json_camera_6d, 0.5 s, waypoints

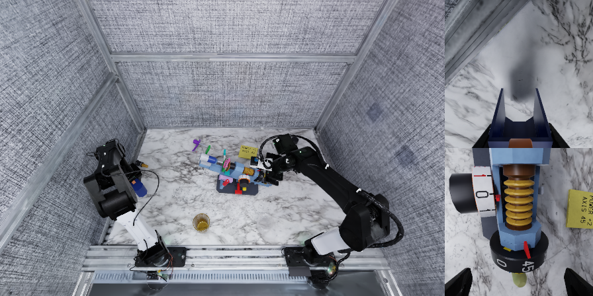R 191 107 832, -36 34 87, 18 -89 42, 88. L -422 169 886, 2 65 76, 65 -59 48, 48. Camera 878, 0 -63 -78
{"right": {"position": [0.191, 0.107, 0.832], "rotation": [-0.917, -0.304, -0.258, 0.179, -0.891, 0.416], "gripper": 0.088}, "left": {"position": [-0.422, 0.169, 0.886], "rotation": [-0.760, -0.485, 0.433, 0.649, -0.587, 0.484], "gripper": 0.048}}

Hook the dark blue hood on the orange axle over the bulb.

{"right": {"position": [0.191, 0.107, 0.832], "rotation": [-0.915, -0.309, -0.260, 0.183, -0.890, 0.417], "gripper": 0.089}, "left": {"position": [-0.422, 0.157, 0.875], "rotation": [-0.761, -0.502, 0.412, 0.649, -0.594, 0.475], "gripper": 0.034}}
